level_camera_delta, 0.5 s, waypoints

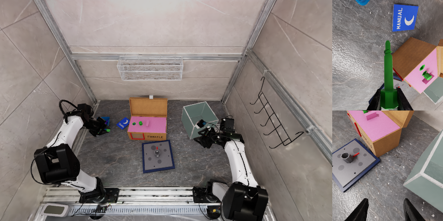R 192 705 400, -61 64 46, 61 1 79, 49. L -358 737 462, 37 88 29, 52 -46 72, 20. Camera 905, 1 76 65, 100 -1 0

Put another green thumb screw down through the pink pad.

R500500500500501499501 L595448557449462452480
